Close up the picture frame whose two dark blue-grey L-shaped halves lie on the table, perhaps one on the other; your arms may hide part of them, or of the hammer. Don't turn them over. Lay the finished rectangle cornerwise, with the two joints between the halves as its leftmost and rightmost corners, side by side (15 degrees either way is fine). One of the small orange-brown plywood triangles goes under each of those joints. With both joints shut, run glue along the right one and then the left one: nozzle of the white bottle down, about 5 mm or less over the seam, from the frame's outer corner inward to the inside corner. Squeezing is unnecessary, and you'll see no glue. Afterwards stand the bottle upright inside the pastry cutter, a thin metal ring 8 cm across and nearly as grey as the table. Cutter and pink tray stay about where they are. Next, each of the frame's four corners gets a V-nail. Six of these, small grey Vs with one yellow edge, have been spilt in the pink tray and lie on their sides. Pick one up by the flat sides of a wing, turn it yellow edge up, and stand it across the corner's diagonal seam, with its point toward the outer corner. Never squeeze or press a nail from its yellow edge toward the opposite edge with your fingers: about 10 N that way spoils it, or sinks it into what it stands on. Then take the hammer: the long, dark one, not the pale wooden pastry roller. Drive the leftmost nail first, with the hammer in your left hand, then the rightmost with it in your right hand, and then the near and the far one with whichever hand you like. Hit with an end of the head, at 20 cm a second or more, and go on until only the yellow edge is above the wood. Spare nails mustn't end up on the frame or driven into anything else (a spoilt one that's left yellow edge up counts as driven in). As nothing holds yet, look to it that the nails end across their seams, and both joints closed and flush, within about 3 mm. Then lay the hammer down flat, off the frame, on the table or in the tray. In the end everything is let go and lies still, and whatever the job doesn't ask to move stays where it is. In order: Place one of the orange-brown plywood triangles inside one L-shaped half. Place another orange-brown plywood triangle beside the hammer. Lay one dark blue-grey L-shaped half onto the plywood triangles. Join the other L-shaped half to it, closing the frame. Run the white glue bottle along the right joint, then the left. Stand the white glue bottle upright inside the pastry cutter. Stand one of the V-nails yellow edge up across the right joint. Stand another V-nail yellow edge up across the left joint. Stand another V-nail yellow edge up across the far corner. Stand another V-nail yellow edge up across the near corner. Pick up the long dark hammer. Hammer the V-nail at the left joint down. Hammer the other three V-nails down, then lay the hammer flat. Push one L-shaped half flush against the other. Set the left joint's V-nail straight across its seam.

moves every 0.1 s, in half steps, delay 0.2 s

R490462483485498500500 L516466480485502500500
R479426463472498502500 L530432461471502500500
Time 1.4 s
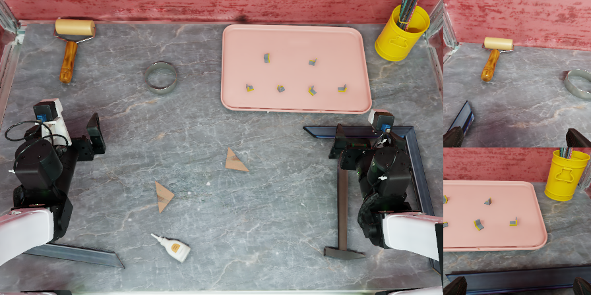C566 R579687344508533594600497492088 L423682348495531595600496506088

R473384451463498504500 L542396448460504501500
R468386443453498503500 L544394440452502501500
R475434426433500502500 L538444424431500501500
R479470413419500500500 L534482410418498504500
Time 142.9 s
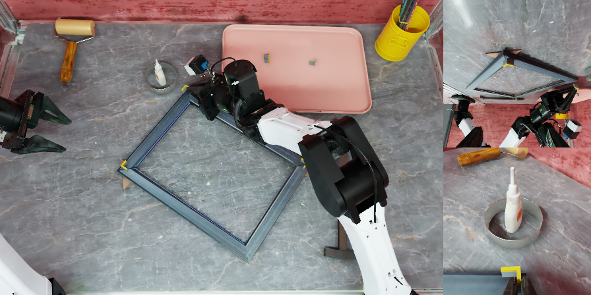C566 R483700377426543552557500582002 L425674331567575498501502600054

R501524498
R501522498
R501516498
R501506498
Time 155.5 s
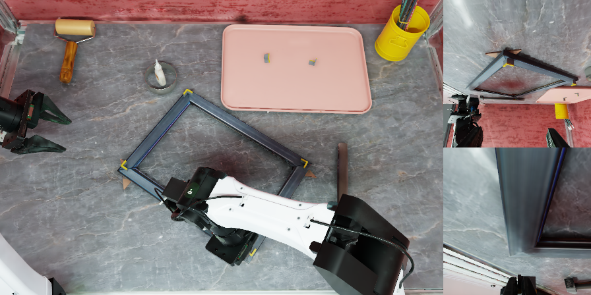C566 R515698279532592478557500582002 L425674331567575498501502600054

R490524505
R490526507
R490522507
R490516505
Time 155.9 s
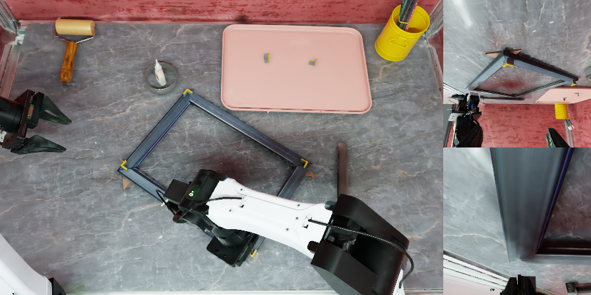C566 R515700279531592478557500582002 L425674331567575498501502600054

R490510505
R490508505
R492508506
R492508506
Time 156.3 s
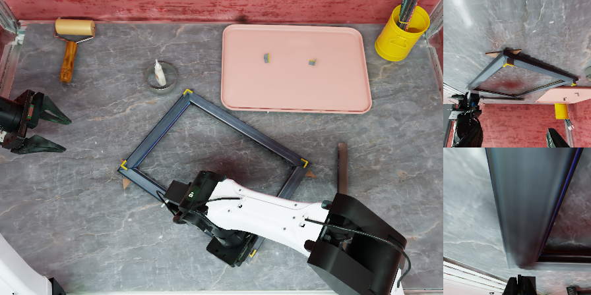C566 R515701279531593478557500582002 L425674331567575498501502600054

R493508504
R495506503
R498502501
hold
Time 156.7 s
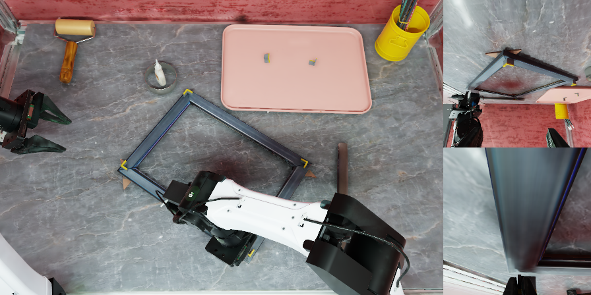C566 R514702279530593479557500582002 L425674331567575498501502600054

hold
hold
R500500500500500500516
R500500500500500500516
R500500500500500500512
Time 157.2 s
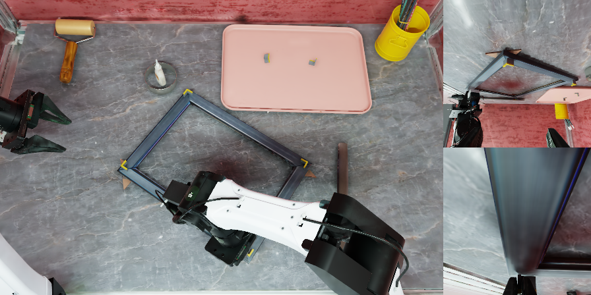C566 R514702279530593479557500582004 L425674331567575498501502600054

hold
hold
hold
R498468501
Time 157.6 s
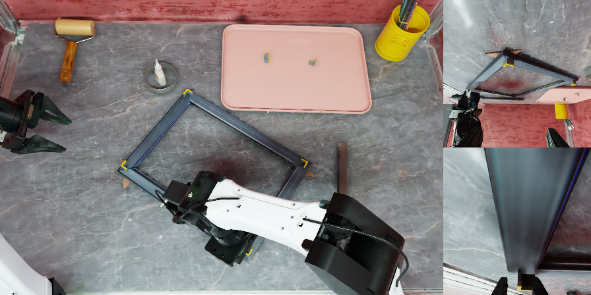C566 R514702279530593479557500582017 L425674331567575498501502600054

R497438503
R503418505502504501500
R511408505504506501500
R548428505512524503500
R573448513519540507500
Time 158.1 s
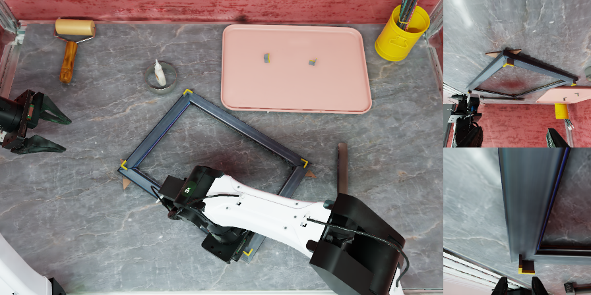C566 R513697280530593479557500582017 L425674331567575498501502600054

R595470517526552510507
R589486523532558513507
R579496531535558516507
R573498535539558517500
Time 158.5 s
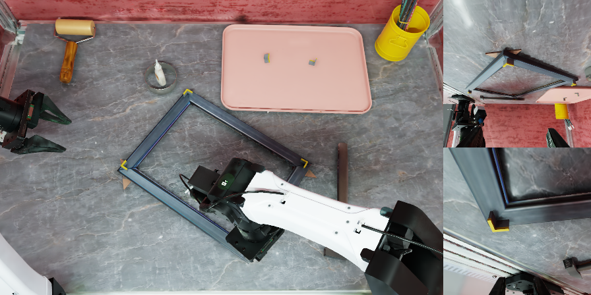C566 R525691279525595479571497570022 L425674331567575498501502600054

R574498540539558517505
R574498540541558518500
R576498540541558516505
R578500541542556514500
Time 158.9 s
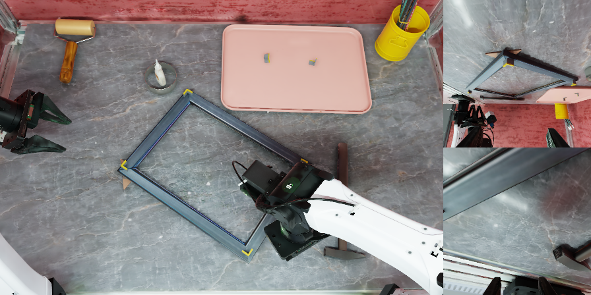C566 R540691281514598487589494545029 L425674331567575498501502600054

R580498541540556513505
R584498543540556513500
R574496540537550510500
R566496538533542507500
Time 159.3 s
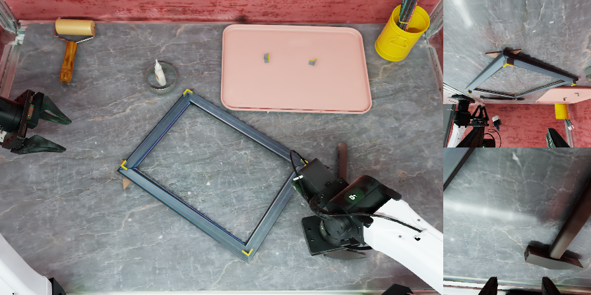C566 R555692284505600499599495515035 L425674331567575498501502600054

R548496535527532506500
R539496530524526503500
R522494525520514502500
R510492522516506501500
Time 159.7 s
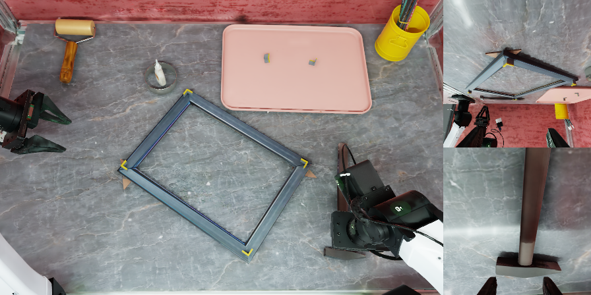C566 R565693286502600509600499491036 L425674331567575498501502600054

R507492521515504500500
R505492520513502499500
R505492518511502499500
R505492518511502499500
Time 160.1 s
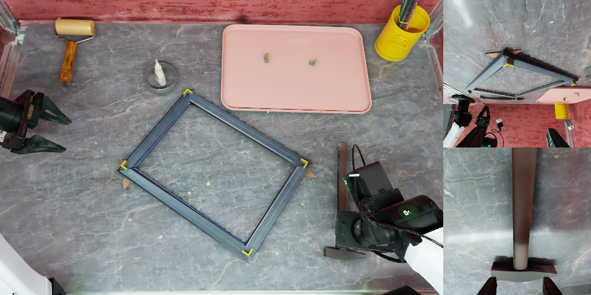C566 R567693286501599512599500488036 L425674331567575498501502600054

R504494514509502498500
R503494511507500498500
R502498507
R501498502
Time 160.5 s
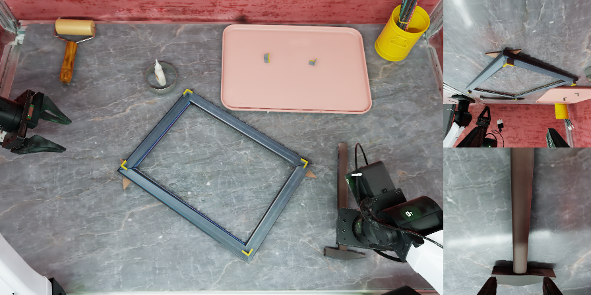C566 R567693288501599516599501487036 L425674331567575498501502600054

hold
hold
hold
R499522502500500500496
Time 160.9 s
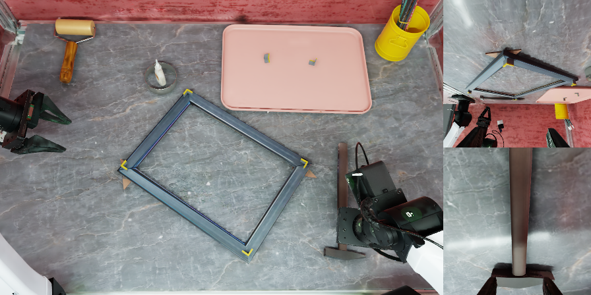C566 R567693289502599517599500486036 L425674331567575498501502600054

R501542504
R501540504
R500540506
R498534514
R499538510
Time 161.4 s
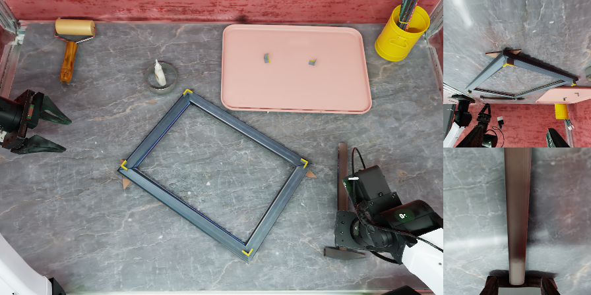C566 R568698288503599516599499486032 L425674331567575498501502600054

R500532508
R497526510
R497522510
R498522506
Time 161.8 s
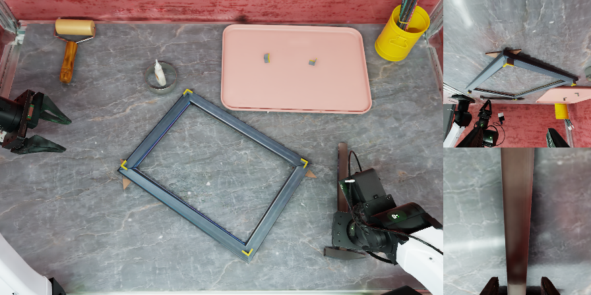C566 R568703289503599516599500486032 L425674331567575498501502600054

R499522504
R499522504
R499520502
R499514502
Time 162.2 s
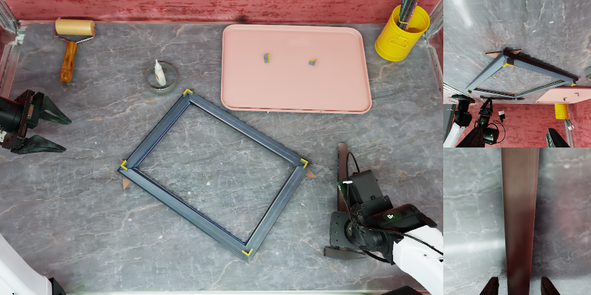C566 R568705290503598517599500486032 L425674331567575498501502600054

R500510500
R500506500
R501506498
R499506496
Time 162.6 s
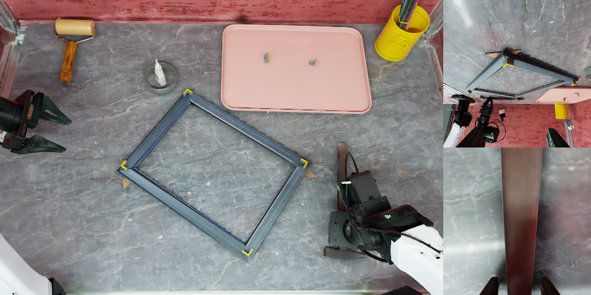C566 R568707291502598518599500486032 L425674331567575498501502600054

R499506496
R499506496
R499504496
hold
